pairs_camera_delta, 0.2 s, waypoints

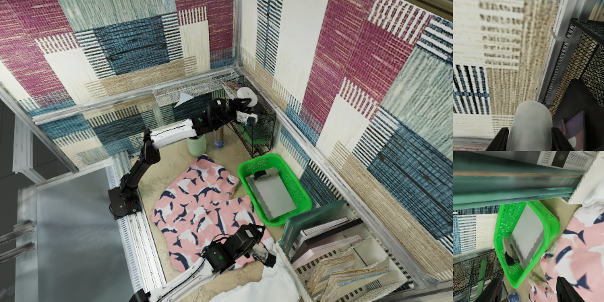R 125 317 912, 63 -5 78, -35 87 34, 52. L 100 -210 1084, 78 -48 39, 6 69 73, 40. Camera 1152, 0 -60 -80

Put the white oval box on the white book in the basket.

R: position x=+1 y=-1 z=+0 rotation rx=+0.3 ry=-0.1 rz=+0.4 grip=+1 | L: position x=-2 y=-1 z=-4 rotation rx=-0.1 ry=+0.4 rz=+0.0 grip=-11
